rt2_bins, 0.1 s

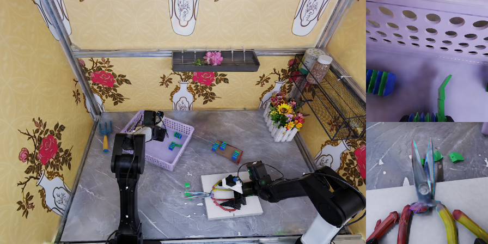R 224 -39 40, -1 87 -50, 100 0 0, 84. L 548 271 35, 58 -17 -79, -27 -96 1, 31. Camera -147 113 910, 67 3 -74, 4 -100 0

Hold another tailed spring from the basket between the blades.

0 128 128 128 128 128 128 20 120 126 135 122 135 137 181
